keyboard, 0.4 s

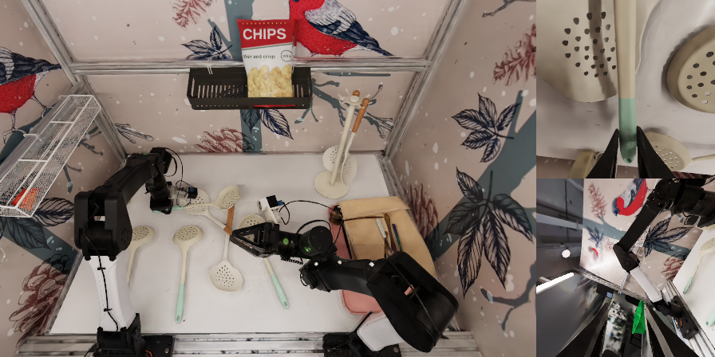R -76 584 306, -96 -27 3, -26 93 26, 46. L -358 815 535, -6 100 2, 19 3 -98, 20. Camera 874, 0 77 64, 100 0 0

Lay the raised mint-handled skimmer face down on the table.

R> d13 r16 w3 i7 e8 j2 L> d10 r44 w1 i1 q1 l2 x20
